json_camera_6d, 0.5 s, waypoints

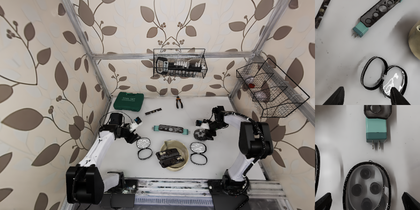R 317 193 921, -45 52 73, 15 -76 63, 93. L -133 184 831, 52 25 82, 59 58 -56, 62. Camera 887, -4 -66 -75
{"right": {"position": [0.317, 0.193, 0.921], "rotation": [-0.883, -0.387, -0.264, 0.146, -0.763, 0.630], "gripper": 0.093}, "left": {"position": [-0.133, 0.184, 0.831], "rotation": [0.613, -0.775, -0.154, 0.595, 0.580, -0.556], "gripper": 0.062}}

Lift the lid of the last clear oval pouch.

{"right": {"position": [0.317, 0.203, 0.936], "rotation": [-0.881, -0.404, -0.246, 0.156, -0.739, 0.656], "gripper": 0.093}, "left": {"position": [-0.133, 0.184, 0.831], "rotation": [0.613, -0.775, -0.154, 0.594, 0.580, -0.557], "gripper": 0.063}}
